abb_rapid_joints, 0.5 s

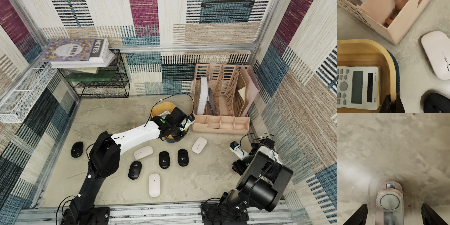R joints -41 84 41 -40 -15 -69, 206 -430 29, 23 12 -96, 48 -88 1, 67. L joints -52 129 110 -36 -5 12, 375 -137 106, 41 -39 -82, -84 -51 -17, 5. Camera -115 -65 875, 63 -1 -78, -3 -100 -1
T_ROB_R: MoveAbsJ [-40.6,84.3,40.5,-39.8,-14.8,-68.8], vmax, fine, tool0;
T_ROB_R: g_MoveTo 66.7;
T_ROB_L: MoveAbsJ [-51.6,129.3,110.3,-35.9,-4.6,12.1], vmax, fine, tool0;
T_ROB_L: g_MoveTo 5.5;

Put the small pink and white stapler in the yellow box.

T_ROB_R: MoveAbsJ [-40.8,84.9,40.1,-40.0,-15.0,-69.1], vmax, fine, tool0;
T_ROB_R: g_MoveTo 0.0;
T_ROB_L: MoveAbsJ [-51.7,130.2,108.0,-32.7,-5.5,12.2], vmax, fine, tool0;
T_ROB_L: g_MoveTo 0.0;
